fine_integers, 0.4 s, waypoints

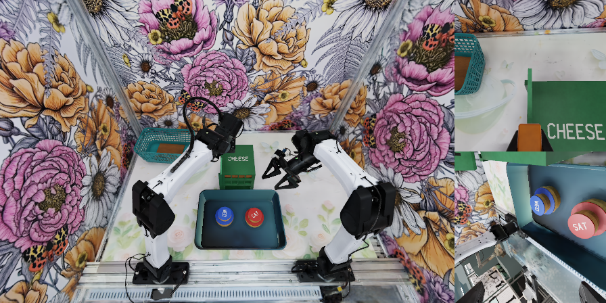R 259 -112 236, -21 75 -62, -11 -65 -75, 82. L 423 73 273, 69 2 -72, -2 -100 -5, 16. Camera -133 47 886, 64 1 -77, -1 -100 -2
25867,-11235,23602,-22630,188,3045,8204,42321,7268,27256,-28788,601,-11549,1586

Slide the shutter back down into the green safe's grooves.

25865,-11242,23583,-22646,174,3060,8230,44229,6312,27525,-29140,695,-11877,0
